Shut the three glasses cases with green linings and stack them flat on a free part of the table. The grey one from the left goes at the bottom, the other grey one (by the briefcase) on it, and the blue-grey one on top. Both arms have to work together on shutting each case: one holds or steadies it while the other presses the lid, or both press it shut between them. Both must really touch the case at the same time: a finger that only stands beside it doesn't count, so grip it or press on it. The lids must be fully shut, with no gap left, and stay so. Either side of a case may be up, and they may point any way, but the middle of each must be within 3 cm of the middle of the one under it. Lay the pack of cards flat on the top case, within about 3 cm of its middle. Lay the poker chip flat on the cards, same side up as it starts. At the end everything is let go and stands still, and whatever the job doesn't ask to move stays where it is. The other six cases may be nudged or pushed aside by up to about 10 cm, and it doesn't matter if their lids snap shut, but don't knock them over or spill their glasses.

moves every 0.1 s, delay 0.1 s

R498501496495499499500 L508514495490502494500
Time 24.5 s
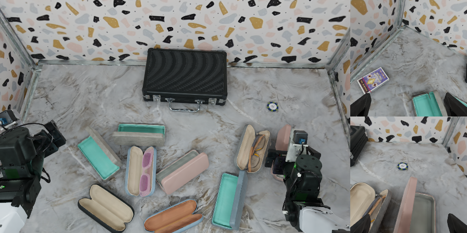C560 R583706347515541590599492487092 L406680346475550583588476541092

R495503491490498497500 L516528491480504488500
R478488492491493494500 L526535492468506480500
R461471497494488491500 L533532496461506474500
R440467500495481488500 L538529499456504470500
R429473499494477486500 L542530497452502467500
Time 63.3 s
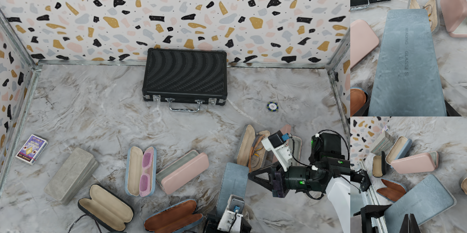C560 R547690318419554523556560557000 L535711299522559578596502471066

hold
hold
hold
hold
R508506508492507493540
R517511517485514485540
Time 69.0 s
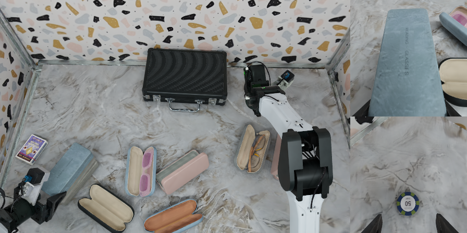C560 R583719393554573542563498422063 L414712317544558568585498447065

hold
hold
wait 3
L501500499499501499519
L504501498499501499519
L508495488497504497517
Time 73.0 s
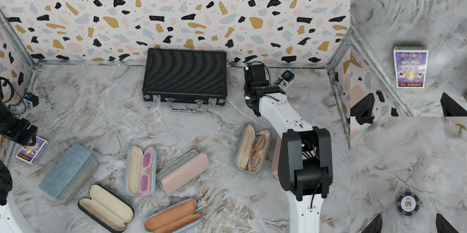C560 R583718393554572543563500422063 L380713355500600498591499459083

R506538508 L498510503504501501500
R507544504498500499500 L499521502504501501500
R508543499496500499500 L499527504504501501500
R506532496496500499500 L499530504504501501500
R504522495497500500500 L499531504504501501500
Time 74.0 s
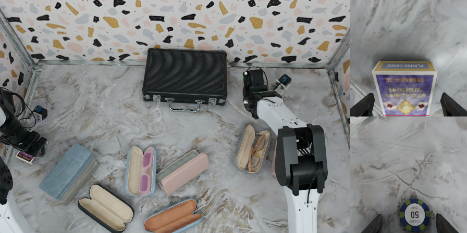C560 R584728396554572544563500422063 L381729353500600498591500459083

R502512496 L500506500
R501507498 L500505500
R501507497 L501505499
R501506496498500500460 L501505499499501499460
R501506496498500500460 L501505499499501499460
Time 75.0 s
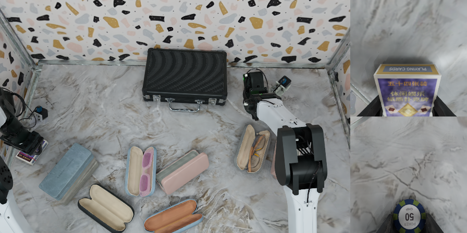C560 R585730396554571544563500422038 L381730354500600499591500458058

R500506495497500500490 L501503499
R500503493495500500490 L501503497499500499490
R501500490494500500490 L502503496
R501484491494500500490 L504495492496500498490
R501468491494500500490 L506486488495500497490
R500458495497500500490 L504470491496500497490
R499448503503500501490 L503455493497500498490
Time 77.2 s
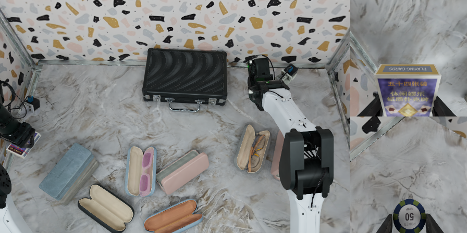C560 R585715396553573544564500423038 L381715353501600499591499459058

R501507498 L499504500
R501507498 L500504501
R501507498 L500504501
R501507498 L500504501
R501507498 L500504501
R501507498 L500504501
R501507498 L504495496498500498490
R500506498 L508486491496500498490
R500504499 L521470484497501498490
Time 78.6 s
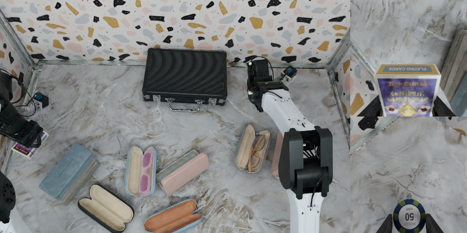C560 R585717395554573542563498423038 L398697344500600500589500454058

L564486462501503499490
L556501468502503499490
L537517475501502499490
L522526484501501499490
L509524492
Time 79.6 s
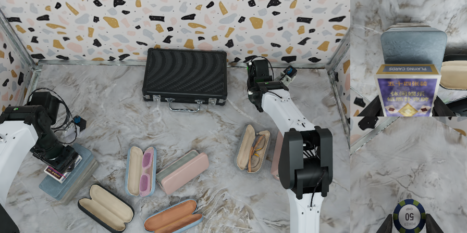C560 R585717395554573542563498423038 L420702330499600498585499448058

L501500496
L501500495
L502499496
L502498498
hold
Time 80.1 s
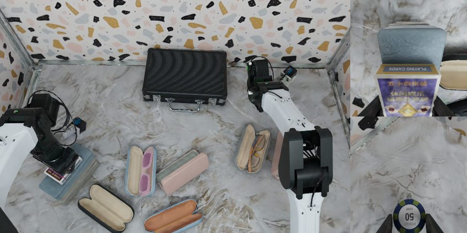C560 R585717395554573542563498423038 L420702329500600499585499448058

hold
hold
hold
hold
R490496499501496500490 L500500499499500500521
R479493498502492501490 L500500497498500500521
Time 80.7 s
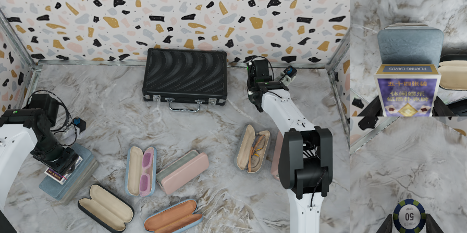C560 R585717395554573542564498423038 L420702329500600499585499448059

R458489486502485501490 L500492491496500500519
R439476479503479503490 L500484486493500500500
R419461474506473505490 L497467487495498500500
R411453477508470506490 L494452492499495500500
R412457474507470506490 L481455483502487501500
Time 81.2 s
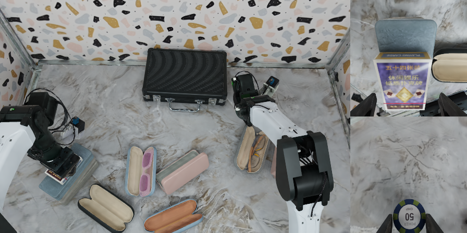C560 R565717384543575550580494440038 L420695328501600497586498449077

R416465472505470506490 L468465471502479501500
R418472468503470505490 L453483450499471500500
R418474466503470505490 L447496439497468500500
R417472466503469505490 L446506433495466499500
R416470465504469506490 L448507436496466499500
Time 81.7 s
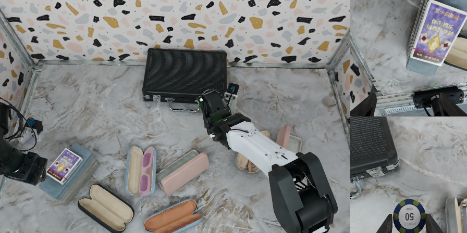C560 R533710371520575563596497473038 L401687312500600502599500486077

R416469465504469506490 L457505449497472499500
R417470463504469505490 L466504459497477499500
R417470462504468505490 L481503475497488499500
R417470462504468505490 L492503486497496498500
R416467462504468506490 L498503493497501498500
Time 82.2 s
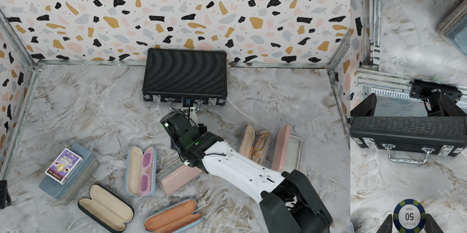C560 R502706357494574567599498511038 L386687297500600501598500519077

R414462463505468507490 L500502495498502499500
R411461464506467508490 L500502495498501499500
R411466462505467507490 L501502496498501499500
R412474460504467505490 L500502496
R413481458504467503490 L501502497
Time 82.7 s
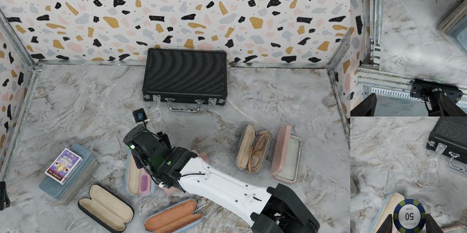C560 R470695344465569564588500547038 L386688297500600501598500519077

R415482456504466503490 L500502497
R417481454504466503490 L500501498
R419481457504468504490
R421482459503469504490
R431491470503476505490
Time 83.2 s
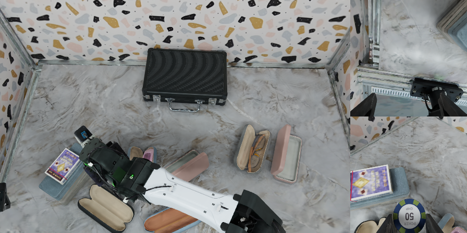C560 R434689331440563550563499578038 L386688296501600500598499518077

R440500480502481505490
R459513489501488503490
R471519494500491502490
R484516494499494501490
R488506494499495503490
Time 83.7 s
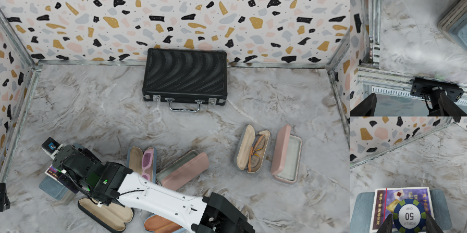C560 R423698329437563545556497583038 L386688296501600500598500518077

R488493493500495505490
R489494493499495504490
R490494493499495504490
R490495493499495504490
R490494493499495504490
R490494492499495504490
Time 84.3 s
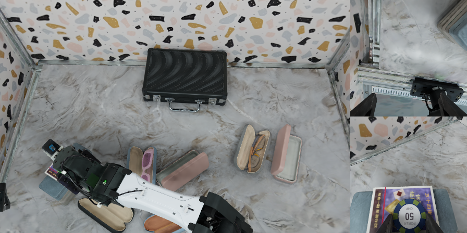C560 R423698329436562544555497584038 L386688296501600499598499518077

R491494494500496503490
R493495496500497503490
R495495499
R498495500
R499497500
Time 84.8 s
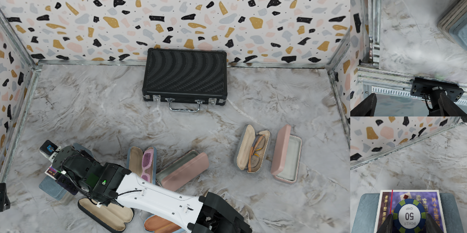C560 R421697328432561541552499585038 L386688296501600499598499518077

R500498500
R500498501
hold
hold
hold
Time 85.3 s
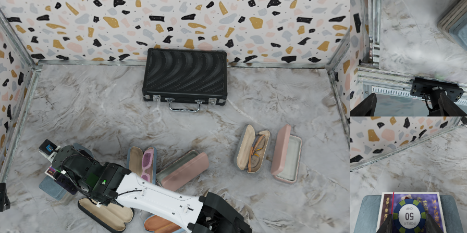C560 R420696328432560542552500586038 L386688296501600499598499518077

hold
hold
R501502500
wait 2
R501502500
R500503499
R501504499500500499517
R501506500500500499517
R501506500500500499515
R501506500
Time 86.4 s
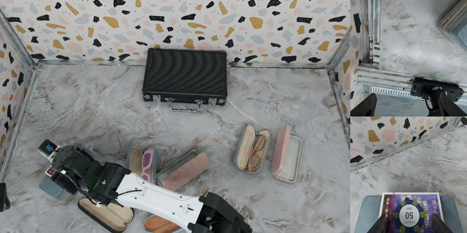C560 R420696328432560542552499586054 L386688296501600499598499518077

R503502498
R505497497500500500500
R518485493500501501500
R529471490501501503500
R552461485501502503500
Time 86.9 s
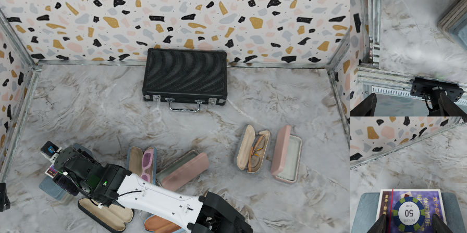C560 R424698326433562541552499586054 L386688296501600499598499518077

R566457484502503504500
R571458485502504505500
R568460488502504506500
R550467496502504506500
R535478499502504505500
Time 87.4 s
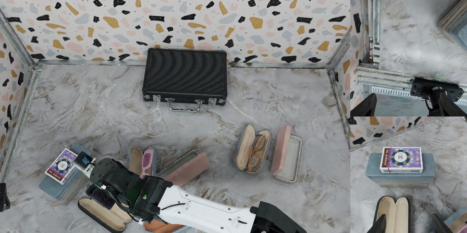C560 R451689317435563542554499584054 L386688296501600499598499518077

R517485501502503504500
R509492500501502502500
R506491501501502502500
R505489501501502503500
R505489501501502503500
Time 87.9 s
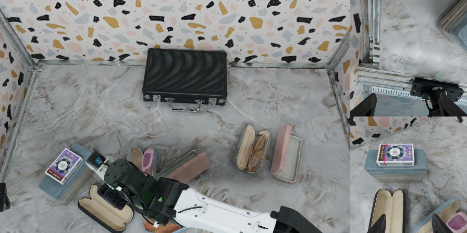C560 R453689317435563543554499584054 L386688296501600499598499518077

R505489501501502503500
R505489501501502503500
R503489502501502503500
R502493502
R501498502
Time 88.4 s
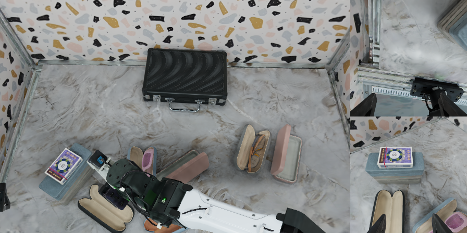C560 R454685317433560544555499584054 L386688296501600499598499518077

R501503501
R501503501
R501503501
R500502500
R500502500
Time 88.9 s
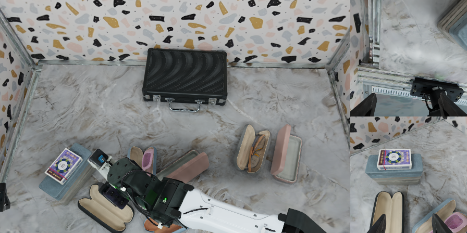C560 R454686317434560545556499583054 L386688296501600499598499518077

R500502499
R500502499
R500502499
R500502499
R500502499
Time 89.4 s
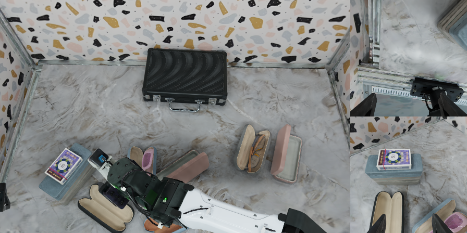C560 R454686317434560545556499583054 L386688296501600499598499518077

R500502500
R500502500
R500502499
R500502499
R500502500
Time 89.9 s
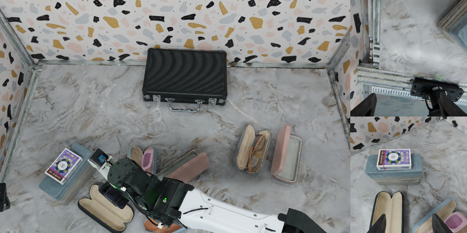C560 R455686317434560545556499583054 L386688296501600499598499518077

done
